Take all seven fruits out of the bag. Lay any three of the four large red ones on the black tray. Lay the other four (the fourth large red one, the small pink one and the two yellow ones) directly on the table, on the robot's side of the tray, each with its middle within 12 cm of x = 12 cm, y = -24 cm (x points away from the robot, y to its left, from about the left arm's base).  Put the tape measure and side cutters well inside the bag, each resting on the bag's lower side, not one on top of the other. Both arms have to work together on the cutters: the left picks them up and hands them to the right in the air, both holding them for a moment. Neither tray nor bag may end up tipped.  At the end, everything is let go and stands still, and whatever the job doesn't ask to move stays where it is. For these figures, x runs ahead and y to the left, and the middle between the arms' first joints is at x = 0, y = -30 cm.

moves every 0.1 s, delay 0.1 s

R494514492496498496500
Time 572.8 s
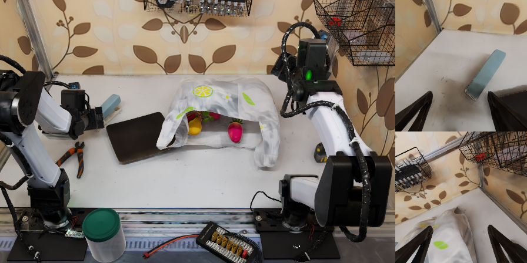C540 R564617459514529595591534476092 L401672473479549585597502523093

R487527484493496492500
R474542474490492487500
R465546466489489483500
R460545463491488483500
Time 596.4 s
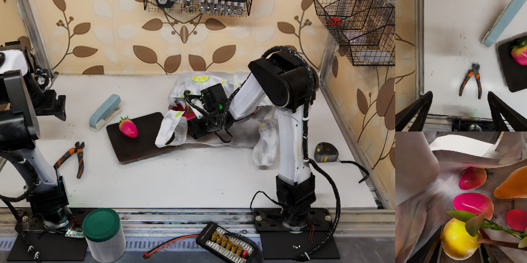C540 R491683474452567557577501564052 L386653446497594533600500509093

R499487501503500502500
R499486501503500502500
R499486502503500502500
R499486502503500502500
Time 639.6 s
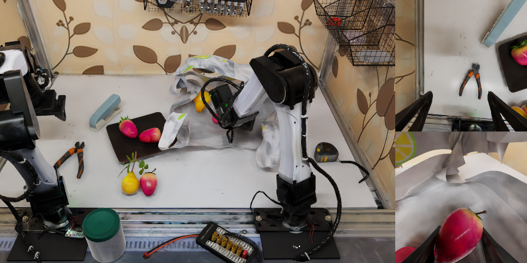C540 R535680482536552578591498459059 L386653446497594533600500509093

R456501461500475501500
R454501461499473500500
R454501462498472500500
R453500462498470500500
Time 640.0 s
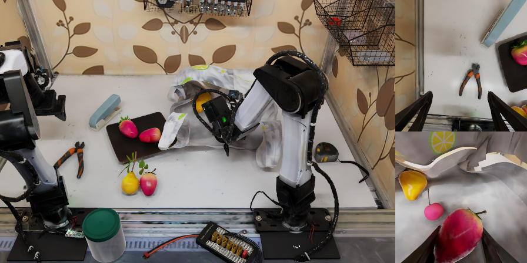C540 R522678470517551584598498481059 L386653446497594533600500509093

R453500461498469500500
R459502455498469499500
R465505449497469499500
R482511441494472496500
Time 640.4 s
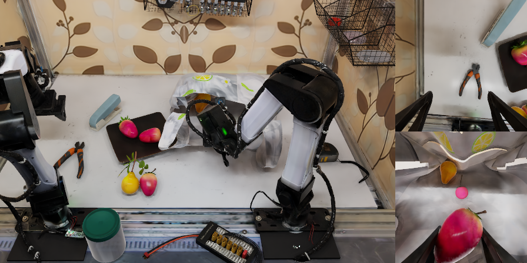C540 R510676457493552585600498509059 L386653446497594533600500509093

R495517435492475494500
R506512429490479491500
R513509423489481488500
R496481431486481490500
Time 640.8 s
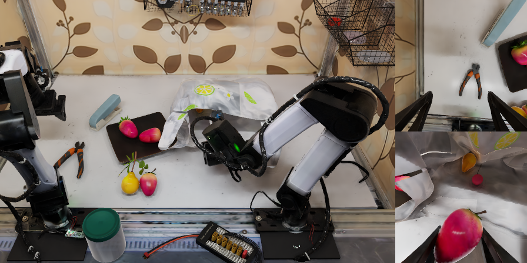C540 R507673437472554580594499534059 L386653446497594533600500509093

R484461441484481489500
R467447458483484488500
R454442465483484489500
R442467483484488488500
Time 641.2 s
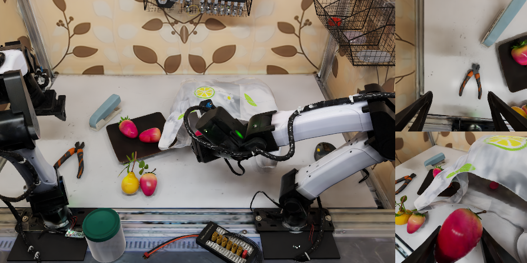C540 R491646423457560567586505551059 L386653446497594533600500509093

R432489498485491487500
R425508511487495487500
R421513517488497489500
R423516525489497493500
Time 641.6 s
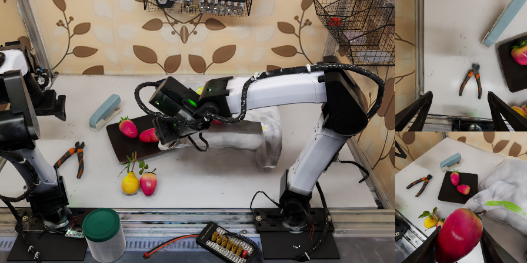C540 R469645427463571560585499553059 L386653446497594533600500509093

R424524530489496494500
R437544536488496493500
R446559539488495491500
R460563533489495492500
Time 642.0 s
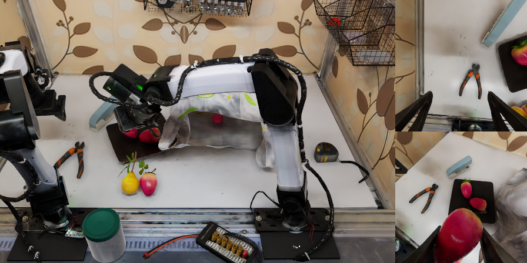C540 R446652441466576555586501551059 L386653446497594533600500509093

R468559528490495493500
R475550517492495496500
R478542512495495499500
R487545505496495500500
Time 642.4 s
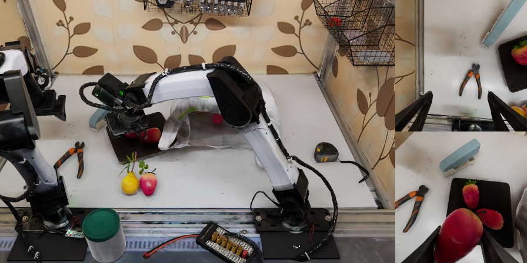C540 R439667450472581551586499550059 L386653446497594533600500509093

R493550502496495499500
R497547499496495498500
R501544498495496496500
R500534496495496497514
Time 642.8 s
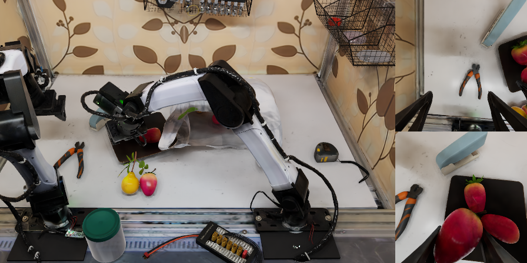C540 R438676452471581550586499551059 L386653446497594533600500509093

R500526496496496498511
R500523495496496498506
R501523494496496497500
R501522494496496497500
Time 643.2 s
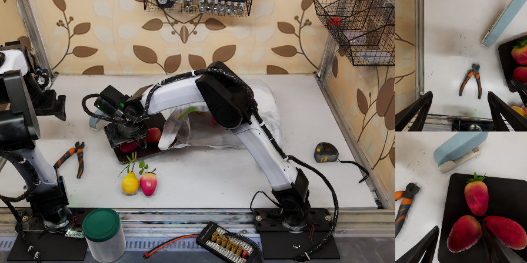C540 R438676452470581550586500551070 L386653446497594533600500509093

R502522494495496497500
R502521495496497497500
R502517495496498497500
R501510496498498498500
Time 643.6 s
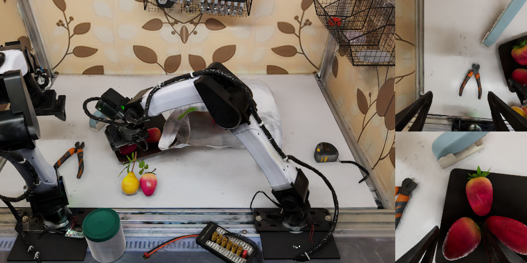C540 R438682451471584547585499553070 L386653446497594533600500509093

R500502498
R500498500
R500498499
R500498499
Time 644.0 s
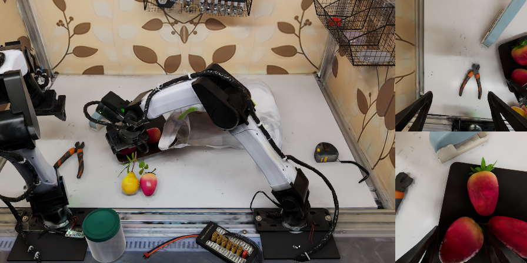C540 R438683451471584546584499554070 L386653446497594533600500509093

R500498499
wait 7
R503482497500501499500
R504465494499501498500
R509448489501503499500
R510430487504504502500
R521421474508504506500
R532421464512504508500
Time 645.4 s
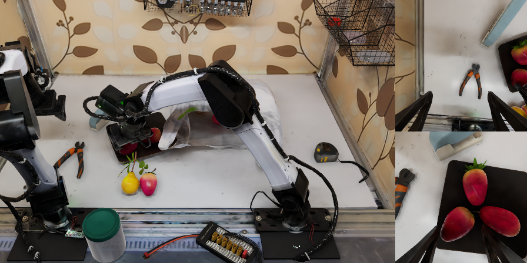C540 R442671447474585545584497554070 L386653446497594533600500509093

R548431456513503508500
R555440456513503508500
R563458465512503508500
R569471472512504509500
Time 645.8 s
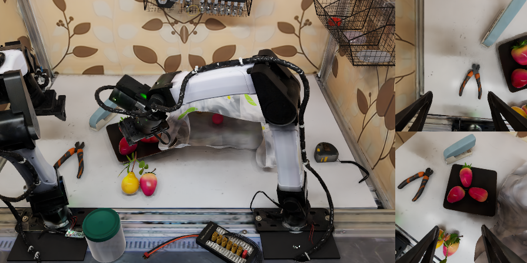C540 R460653429467579551582497557070 L386653446497594533600500509093

R576484479512505510500
R576488482512506511500
R567499492515511515495
R558508502517517519495
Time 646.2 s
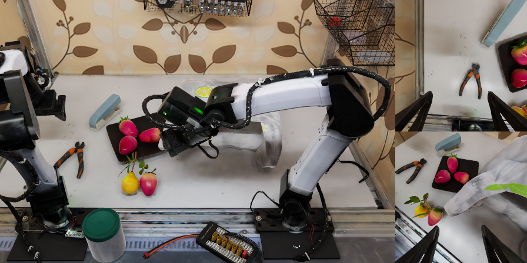C540 R490654420462571559583498555067 L386653446497594533600500509093

R543529514519523519491
R531540523519527519491
R519538528518526517491
R512529530517522517491
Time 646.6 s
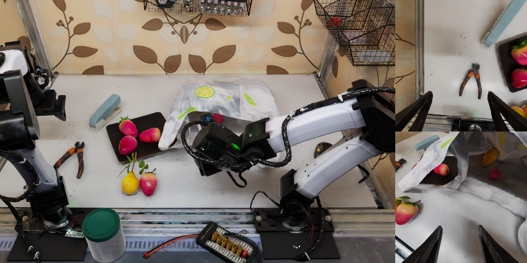C540 R504672422470562573591496541056 L386653446497594533600500509093

R499510536513515514491
R491496543510509512491
R485482552509507511491
R483480552507503508491
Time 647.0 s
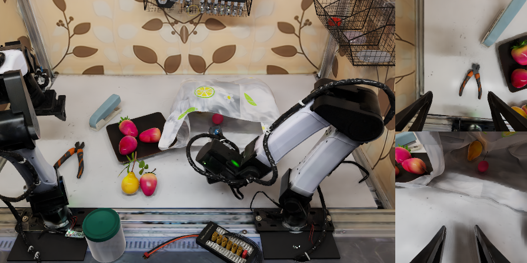C540 R508679433479556580596497528043 L386653446497594533600500509093

R488479549505503505491
R491476547504504505491
R497477534504505504491 L514499495501502499473
R505484522502507502491 L527499491502504498473
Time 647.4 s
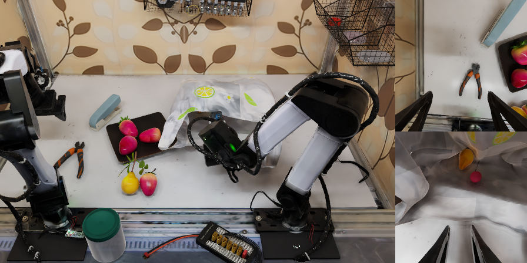C540 R509676446484554582598498520030 L386653446497594533600500509081

R505495486502504501491 L545493486506508498485
R504500458503502502491 L557488484508512498500
R496500448504498503492 L563483484511513499500
R494501453504497503495 L563482485511513500500
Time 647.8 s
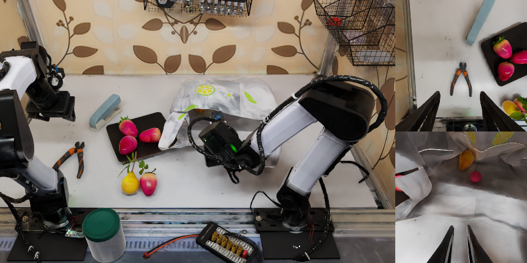C540 R507677435478555581596498527017 L403649442504590543600499493066

R492495494505500504500 L565485486512511499500
R489489525505501504500 L565486488512509498500
R495486547504506504500 L565493485511505497500
R493485549503504503500 L565497486511502497500
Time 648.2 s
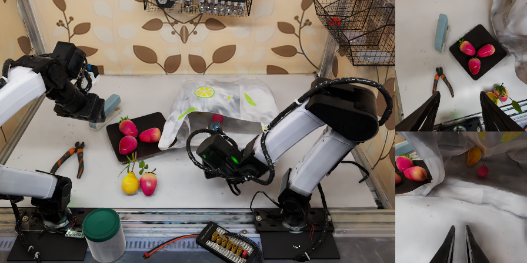C540 R508679436479555581596497526015 L428644436516585550595499470066

R490477548504504505500 L565505482509499496500
R491473547505504505500 L564510481508497495500
R496476549505507505537 L561515480506496495500
R501480551505509505537 L559518479505495496500
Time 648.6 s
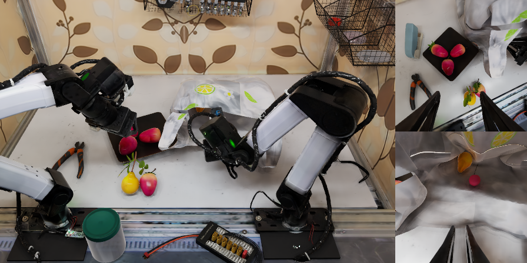C540 R510675452486554583598498518042 L454649424524583550590500457066

R505489553505513504520 L551513483505495496500
R508495554505515504500 L544507486505496495500
R507499543504512503500 L529501493504497496500
R507501531503510502500 L519499496502499498500
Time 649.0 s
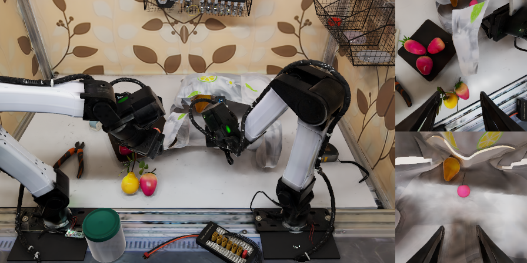C540 R515679464498556583600497504052 L466656417523584549589502455066

R501496519504505503500 L512494500502499498500
R496492514505503503500 L508493502503499498500
R494488513505503504500 L506492502503499498500
R494488512505502504500 L505493503503499498500
